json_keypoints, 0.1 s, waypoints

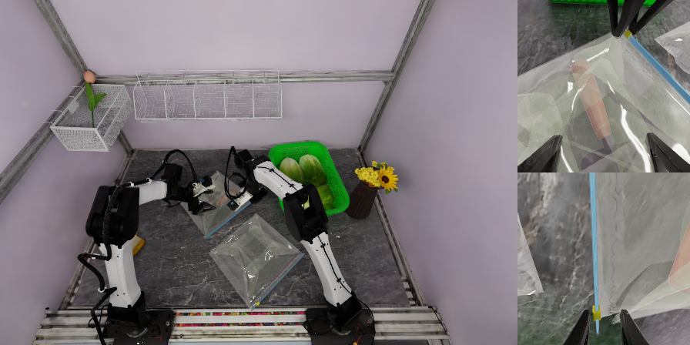R 433 -32 45, 12 12 -99, 72 67 17, 30. L 429 130 46, 19 -76 -62, -97 -24 -1, 77. Camera -127 -65 894, 63 0 -77, -1 -100 -1
{"right": {"points": [418.1, -46.5, 162.8, 415.1, -49.0, 40.3, 450.9, -15.7, 48.8]}, "left": {"points": [406.0, 221.1, 120.6, 381.8, 118.3, 45.8, 476.2, 141.4, 46.6]}}

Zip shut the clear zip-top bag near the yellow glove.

{"right": {"points": [417.4, -47.0, 158.3, 415.7, -48.1, 36.6, 445.3, -20.8, 42.8]}, "left": {"points": [403.2, 221.0, 114.6, 377.5, 120.1, 37.5, 472.3, 145.2, 35.4]}}
